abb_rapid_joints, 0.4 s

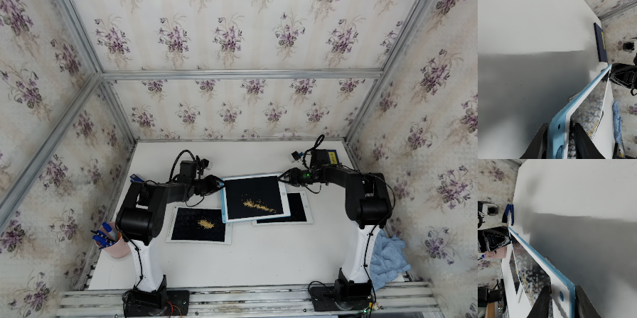R joints 0 122 77 -19 -56 5, 447 -157 63, 24 83 -50, 30 -55 -78, 23. L joints -12 114 59 11 45 -32, 422 97 61, 36 -79 -49, -19 -58 79, 23. Camera -129 56 882, 65 -3 -76, -3 -100 2
T_ROB_R: MoveAbsJ [0.4,122.3,77.0,-18.6,-55.9,5.5], vmax, fine, tool0;
T_ROB_R: g_MoveTo 23.4;
T_ROB_L: MoveAbsJ [-11.5,114.0,59.3,10.7,44.5,-31.5], vmax, fine, tool0;
T_ROB_L: g_MoveTo 23.1;

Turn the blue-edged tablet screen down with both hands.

T_ROB_R: MoveAbsJ [0.8,119.7,75.9,-19.5,-57.5,-0.3], vmax, fine, tool0;
T_ROB_R: g_MoveTo 23.0;
T_ROB_L: MoveAbsJ [-12.3,111.1,58.7,10.2,45.0,-25.9], vmax, fine, tool0;
